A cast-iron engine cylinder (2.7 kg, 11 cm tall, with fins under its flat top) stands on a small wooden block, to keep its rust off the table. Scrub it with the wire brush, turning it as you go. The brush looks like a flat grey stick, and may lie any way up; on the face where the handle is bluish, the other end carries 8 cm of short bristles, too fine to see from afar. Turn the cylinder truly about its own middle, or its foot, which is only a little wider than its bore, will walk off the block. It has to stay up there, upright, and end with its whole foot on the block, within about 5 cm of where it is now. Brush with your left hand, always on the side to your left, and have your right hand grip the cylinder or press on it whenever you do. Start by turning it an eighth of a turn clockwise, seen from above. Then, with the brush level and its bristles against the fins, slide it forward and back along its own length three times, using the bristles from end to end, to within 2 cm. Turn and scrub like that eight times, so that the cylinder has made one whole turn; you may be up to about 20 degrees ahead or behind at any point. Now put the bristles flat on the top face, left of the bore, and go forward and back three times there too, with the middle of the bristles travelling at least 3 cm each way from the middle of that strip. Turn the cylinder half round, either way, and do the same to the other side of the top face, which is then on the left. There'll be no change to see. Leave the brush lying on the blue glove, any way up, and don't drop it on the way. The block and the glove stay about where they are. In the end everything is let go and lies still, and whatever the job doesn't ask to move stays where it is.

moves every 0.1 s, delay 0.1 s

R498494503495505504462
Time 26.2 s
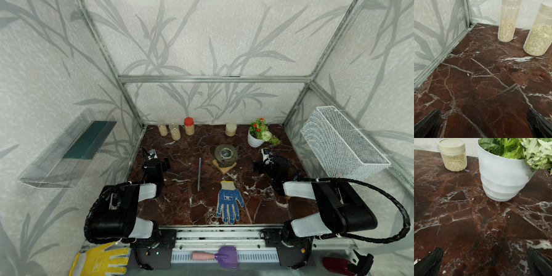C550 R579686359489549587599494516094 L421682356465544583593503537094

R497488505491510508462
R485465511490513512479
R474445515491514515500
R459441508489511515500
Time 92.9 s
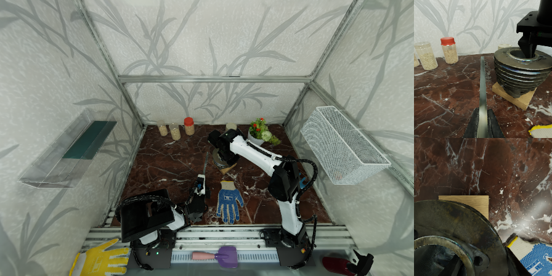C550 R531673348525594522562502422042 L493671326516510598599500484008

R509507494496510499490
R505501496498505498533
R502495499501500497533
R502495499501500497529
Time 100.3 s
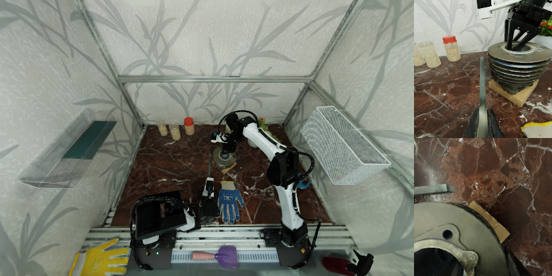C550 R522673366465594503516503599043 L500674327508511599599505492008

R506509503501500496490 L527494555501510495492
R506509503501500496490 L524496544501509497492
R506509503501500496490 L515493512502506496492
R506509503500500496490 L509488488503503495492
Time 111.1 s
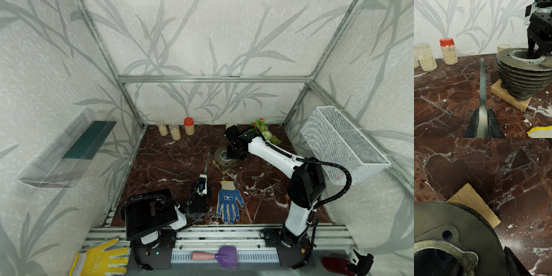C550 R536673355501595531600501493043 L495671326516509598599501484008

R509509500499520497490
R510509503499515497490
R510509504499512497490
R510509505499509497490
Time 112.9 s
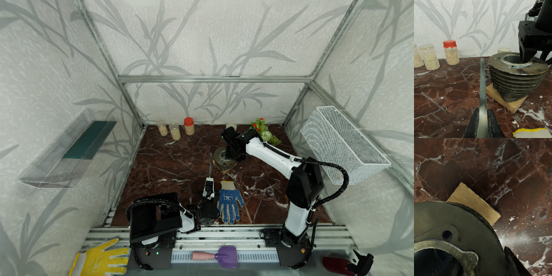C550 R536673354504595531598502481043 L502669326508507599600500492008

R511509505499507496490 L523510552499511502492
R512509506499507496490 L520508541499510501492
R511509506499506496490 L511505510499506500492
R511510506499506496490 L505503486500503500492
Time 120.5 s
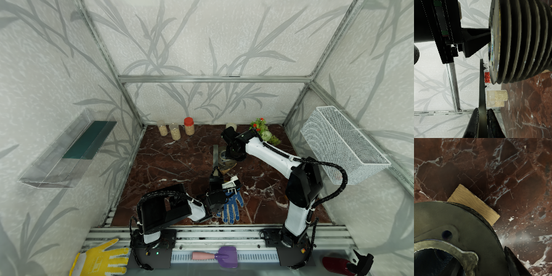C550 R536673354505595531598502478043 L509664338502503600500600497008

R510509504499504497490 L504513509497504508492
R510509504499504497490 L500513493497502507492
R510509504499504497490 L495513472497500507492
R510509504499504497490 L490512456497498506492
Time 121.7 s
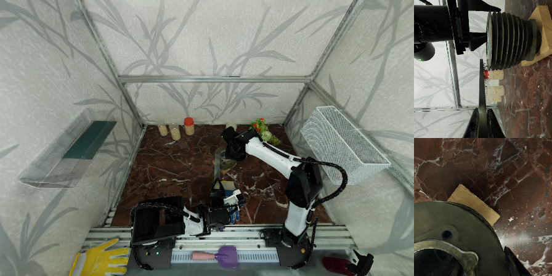C550 R536673354505595531598501479043 L510663319504504600501600496008

R510509504499504497490 L508513555498506509492
R510509504499504497490 L511514556498507509492
R510509504499505497490 L510514544497506509492
R510509504499504497490 L507514532497505508492
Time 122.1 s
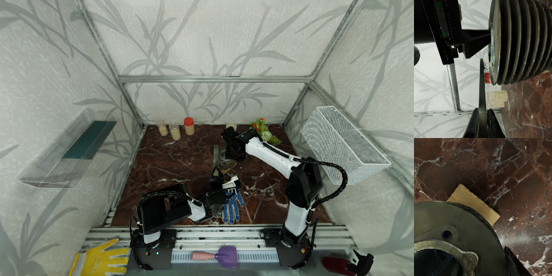C550 R536673354505595531598501479043 L509664338502503600500600497008

R510509504499505497490 L504513509497504507492
R510509504499504497490 L500513493497502507492
R510509504499504497490 L496513472497500507492
R510509504499505497490 L491512456497498506492
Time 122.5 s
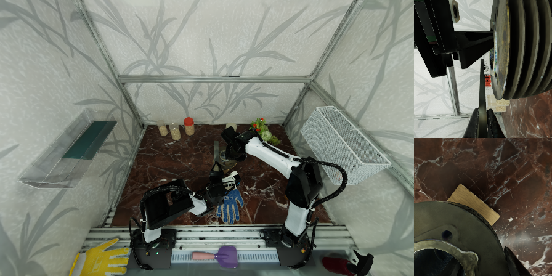C550 R536673354505595531598501479043 L510664339502503600500600497008

R510509504499504497490 L489513445496498507492
R510509504499505497490 L486512443496496508492
R510509504499505497490 L486513456497497508492
R510509504499505497490 L488514467497498509492
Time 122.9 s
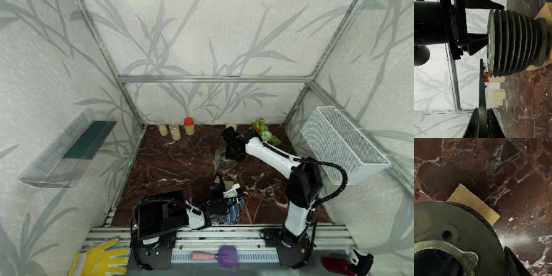C550 R536673354505595531598501479043 L511663321504504600501600496008

R510510504499505497490 L492513491498500508492
R510509504499505497490 L498511508498502508492
R510509504499505497490 L502512528499504509492
R510509504499505497490 L505512544499506509492
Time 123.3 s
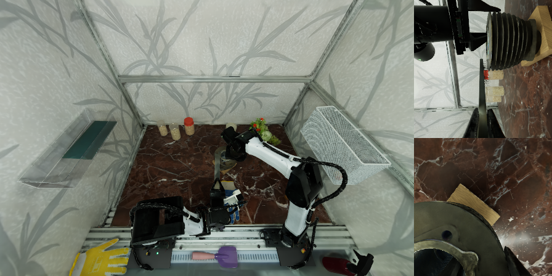C550 R536673354505595531598501479043 L510663319504504600501600496008

R510509504499505497490 L508513555498506509492
R510509504499505497490 L510514557497507509492
R510509504499505497490 L510514545497506509492
R510509504499505497490 L508514533497505508492
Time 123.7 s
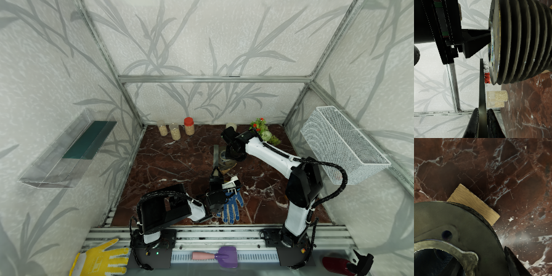C550 R536673354505595531598501479043 L509664338502503600500600497008

R510509504499505497490 L504513509497503507492
R510509504499505497490 L500513493497502507492
R510509504499505497490 L495513472497500507492
R510509504499505497490 L491512456497498506492
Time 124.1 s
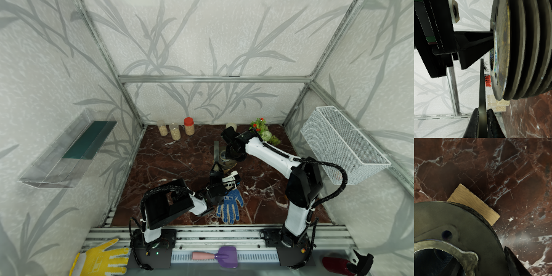C550 R536673354505595531598501479043 L510664339502503600500600497008

R510509504499505497490 L489512444496498507492
R510509504499505497490 L486512442496497508492
R510509504499505497490 L487513456497497508492
R510509504499505497490 L488514468497498509492
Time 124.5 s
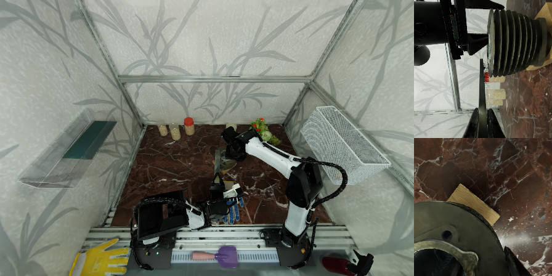C550 R536673354505595531598501479043 L510664321504504600501600496008

R510509504499505497490 L492504484498499508492
R510509504499505497490 L494492492498501509492
R509509506499498497490 L495487499498501508492
R507510508499491497490 L495483503499501506492
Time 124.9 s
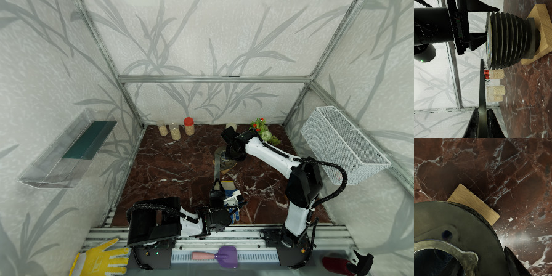C550 R536673354505595531598501479043 L510662317504505600496600495008

R505510510499484497490 L495486503499501503492
R503510511498480497490 L495490502
R501510511498477498490 L496493502
R498510509498475498490 L497495503
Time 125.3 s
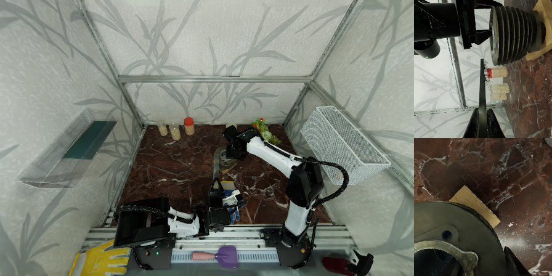C550 R536673357502595531600501491043 L508659317504505600494600495008

R496510508498474498490 L498497503
R493510507498473498490 L498498503
R492510506498471498490 L499497502
R493510507498470498490 L499497502
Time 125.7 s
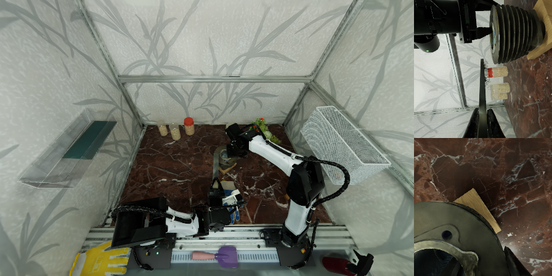C550 R535673360494595532599501514043 L508658317504506600493600495008

R493510507498470498490 L499497502
R494510507498470498490 L499498501
R495510508498470498490
R495510508499470498490
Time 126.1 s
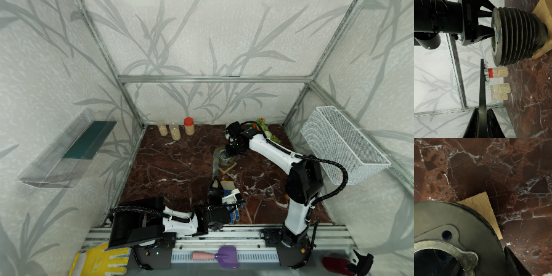C550 R533673361487595530594502534043 L508657317504506600493600494008

R496510509499470498490
R496509510499470498490
R496509511499470499490
R495509510499471499490
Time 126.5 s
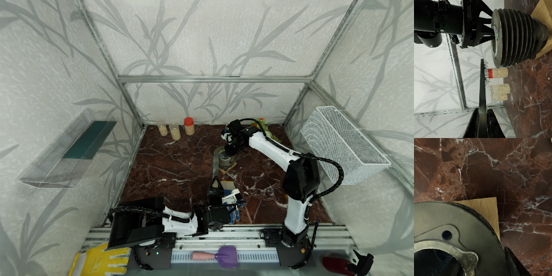C550 R531673364480595525581501559043 L508657317505506600493600494008

R496509507499478499490
R497509504499485499490
R498509502500490499490
R498509501500492500490
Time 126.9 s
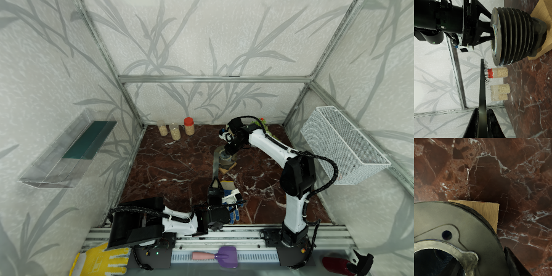C550 R530673365477595522573501569043 L508658317505506600493600494008

R499509501499493500490
R499509501499493499490
R499509501499493499490
R499509501499493500490
R499500500502496502532
R500490498504500504532
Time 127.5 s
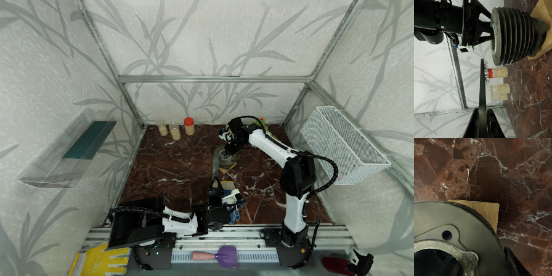C550 R531673365478595522572501569045 L508658317505506600493600494008

R500491498504500504529
R493485495502499507500
R496481490501509508500
R499479486502518509500
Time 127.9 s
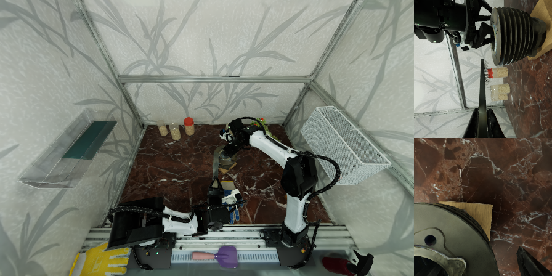C550 R532675367480594527574497567074 L508658317505506600493600494008

R502479482502530509500
R502481479501538508500
R501484476500546508500
R499487473499551509500
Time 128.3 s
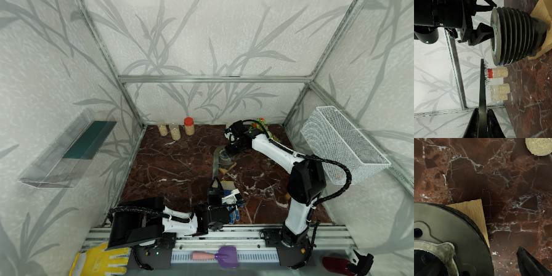C550 R536673365489593536590494543074 L508658317505506600493600494008

R496487471500556510500
R494487470501560511500
R490486470502561511500
R487486472502561512500
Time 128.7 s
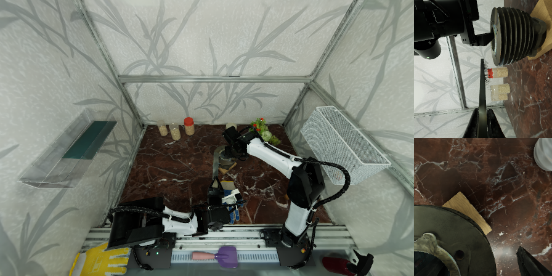C550 R539672357511592538599491491074 L508658317505506600493600494008

R484490476502559511500
R485495475501557511500
R485500475499551511500
R485504474497546511500
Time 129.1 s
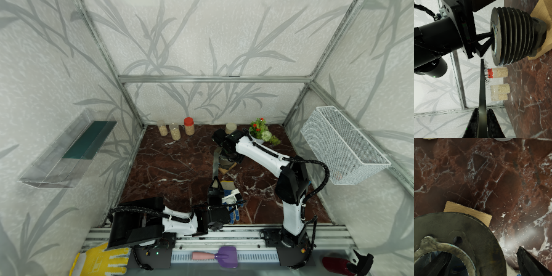C550 R535671353529590532577498437074 L508658317505506600493600494008

R488505477495532511500
R489505481495521511500
R490503483495512511500
R488501485495507510500
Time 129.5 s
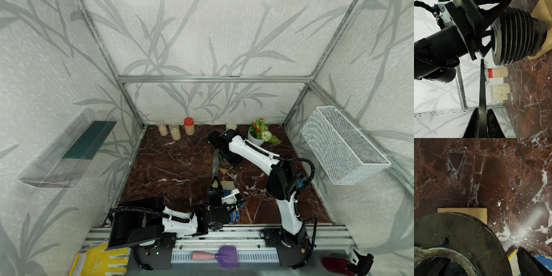C550 R535673351533591526561500421074 L508657317504506600493600494008

R489500486495505509500
R489500487495503509500
R489500487495503508500
R489499487495503508500
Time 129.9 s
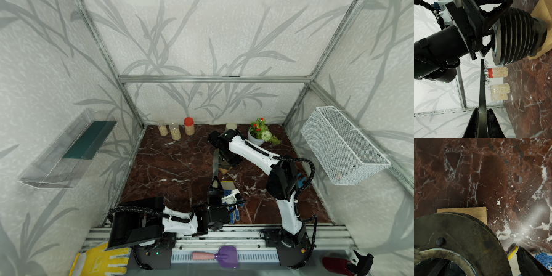C550 R535673350533591524558500419074 L508657317504506600493600494008

R489498488495502508500
R489498490496501508500
R491497493497500507500
R493496496498500505500
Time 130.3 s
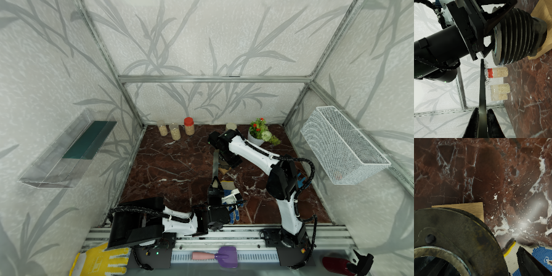C550 R533674348530593520556499417074 L508657317504506600493600494008

R496494498500500503500
R497494500
R498494502
R498494502
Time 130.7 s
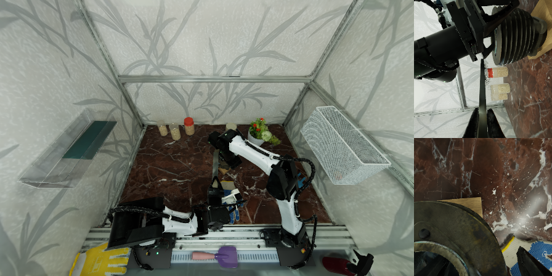C550 R533674347528594518556499417074 L507657317504506600494600494008

R498496502
R498497502 L501502500
R498498502 L501503500
R498498502 L501502500
R498498502 L501502500
R498498502 L501502500
R499498502 L501502500
R499498502 L501502500
R499498502 L501503500
R499498502 L501503500
R499498502 L501502500
R499498502501499501460 L501502500
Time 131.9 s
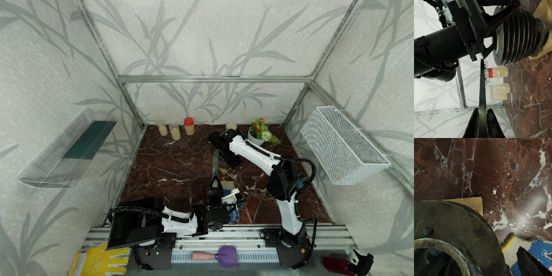C550 R533673347528594518556500417074 L507657317504506600495600495008

R499498502501499501460 L501503500
R500500501500500500460 L501502500
R501502499499499499460
R501502499499499499460 L499498500
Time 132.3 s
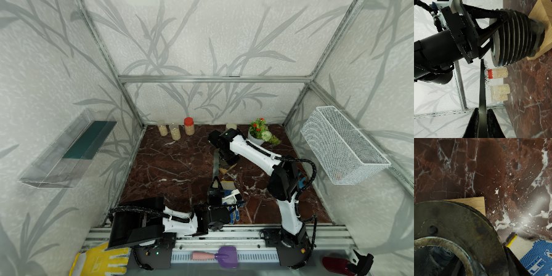C550 R532673348527594520556502417042 L508658317505507600492599494008

R501502499499499499460 L498497501
R504508498496493498490 L499497501
R507514497493486497490 L499498500
R509514499493480497490 L499498500
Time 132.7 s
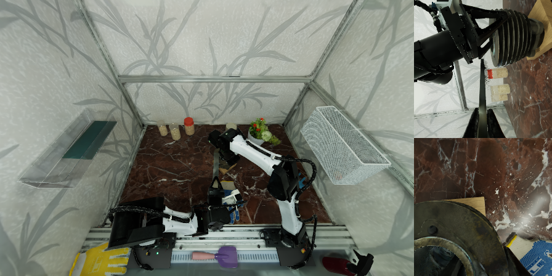C550 R532673348526594521558502419042 L508658317505507600492599494008

R509514501493477497490 L499498500
R509514501493476496490 L499498500
R509515503493475496490 L499498500
R509515503493474496490
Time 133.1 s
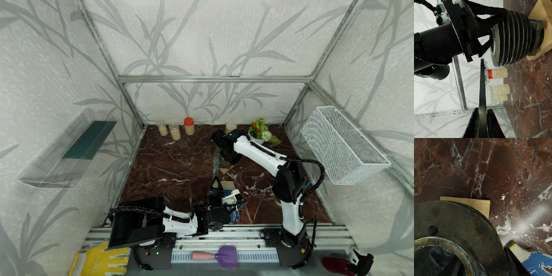C550 R533673350522594525571502429042 L508658317505506600493600494008

R509515504493474495490
R509515503493474495490
R509515502493474495490
R509516501494474495490
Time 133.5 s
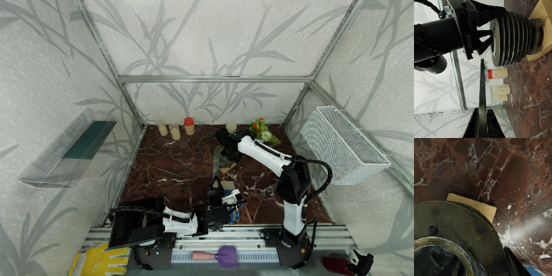C550 R535673354515594529586502448042 L508658317505506600493600494008

R509516500494474495490
R510516500494474495490
R510516500493475495490
R510517499493476494490
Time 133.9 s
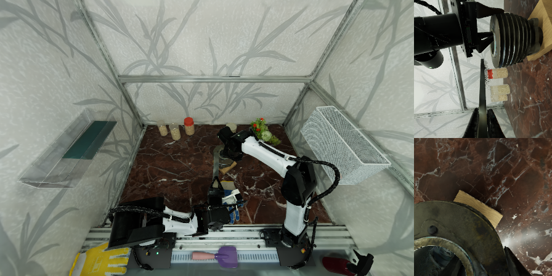C550 R534673356508594532594503467042 L508658317505506600493600494008

R511517500493476494490
R513517499493476494490
R514517499493477494490
R515518501494477494490
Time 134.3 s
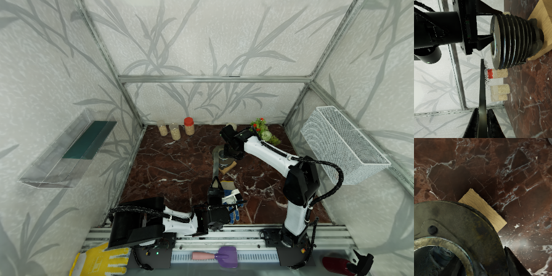C550 R533673358500594533600502493042 L508658317505506600493600494008

R516518502494478494490
R517518503494478494490
R518518505495479494490
R518518506495480494490
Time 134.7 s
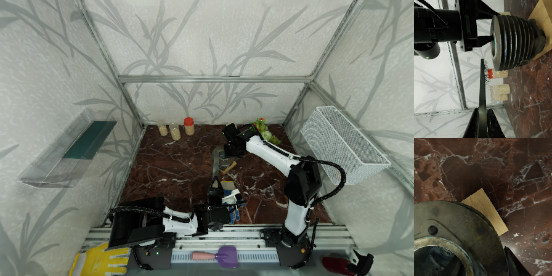C550 R532673359493595532599502516042 L508658317505506600493600494008

R517518507495480495490
R516518507495479495490
R514518508496479495490
R513517509496479495490
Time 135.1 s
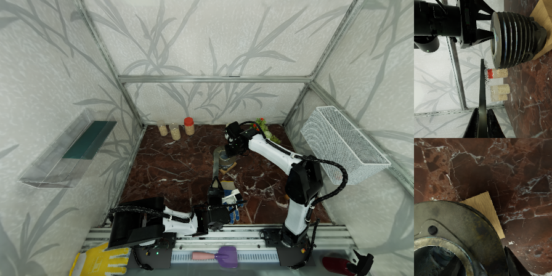C550 R532673361487595530594502535042 L508658317505506600493600494008

R512517511496479495490
R511517512496478495490
R510517512496478496490
R508517511497479496490
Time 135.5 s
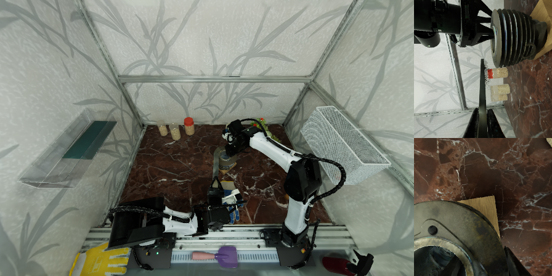C550 R532673363482595526585502552042 L508658317505506600493600494008

R506517510497479496490
R505517509497478496490
R504517510497477496490
R503517509498476497490
